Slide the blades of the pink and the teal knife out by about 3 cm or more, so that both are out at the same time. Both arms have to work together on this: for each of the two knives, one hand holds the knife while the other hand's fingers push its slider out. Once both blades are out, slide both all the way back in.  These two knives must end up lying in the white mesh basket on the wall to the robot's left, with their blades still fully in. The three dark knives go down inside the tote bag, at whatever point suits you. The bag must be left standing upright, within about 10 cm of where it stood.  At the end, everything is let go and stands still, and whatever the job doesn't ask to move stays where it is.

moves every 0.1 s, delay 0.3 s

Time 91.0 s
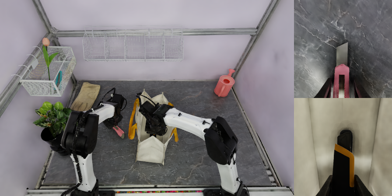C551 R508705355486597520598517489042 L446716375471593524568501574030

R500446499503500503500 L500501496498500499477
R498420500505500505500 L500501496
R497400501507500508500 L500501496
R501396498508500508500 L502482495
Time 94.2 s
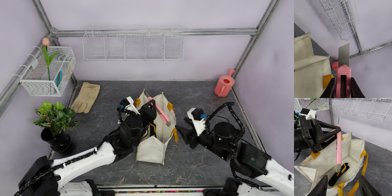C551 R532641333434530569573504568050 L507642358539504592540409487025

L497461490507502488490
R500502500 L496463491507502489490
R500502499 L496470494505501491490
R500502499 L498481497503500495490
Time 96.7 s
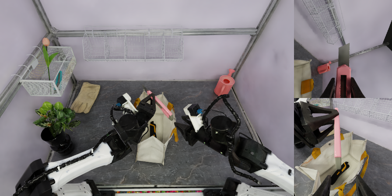C551 R529640334435538566572503569040 L506630356539491592527406479025

R466477529
R466477532
R467471533503499503500
R473472528503499503500
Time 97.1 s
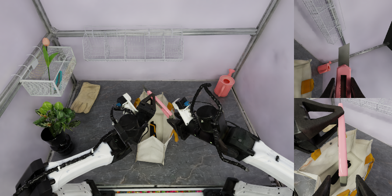C551 R522641339437547562571503570040 L506630356539491592527406479025

R478477522503499503500
R488484512503499502500
R493488506503499502500
R496490503503499502500
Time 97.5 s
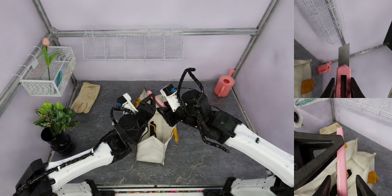C551 R512636350437548562571504570040 L506630356539491592527406479025

R497491502503499501500
R502490508503499501476
R508491514503499502476
R509491515502500502487
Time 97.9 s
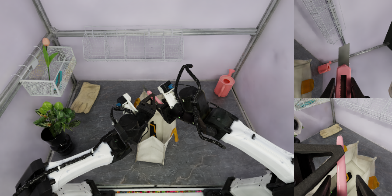C551 R510635351437547561571504570040 L506630356539491592527406479025

R512492518503503501500
R512491518504505500500
R512491518504507500500
R512491518504508500500
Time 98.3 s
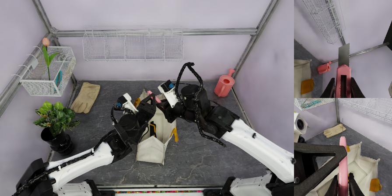C551 R510634351432547556566506575017 L506630356539491591527406479025

R513491518505509500500
R513491518505509500500
R513491518505509499500
R512491518505509500500
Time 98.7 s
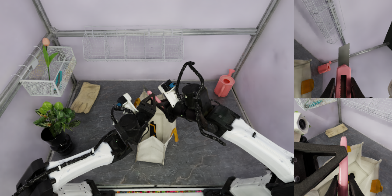C551 R510635351430547554564507576017 L506630356539491591527406479025

R512491517504509500500
R518494511504509500500
R523497506504509500500
R528500500504509500500
R533503495504509500500
R535505493504509499500 L496498501
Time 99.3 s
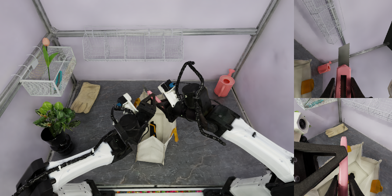C551 R510635351430547554564507577017 L507630356540491591527406479025

R535507492503509498500 L492498504500497499490
R535508491502509498500 L490498505500496499490
R535508491502509498500 L490498505500495499490
R535509490502509498500 L489498505500495499490
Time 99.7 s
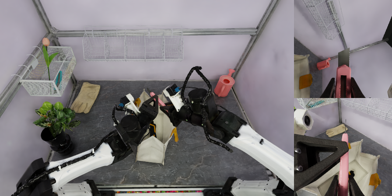C551 R515636346429545555564507577017 L510630354544491589526406477025

R534509489502509498500 L489499506500495499490
R531508491502508497500 L489499506500495499490
R527509492501507497500 L489499506500495499490
R518511495500505497500 L490499505500495499490
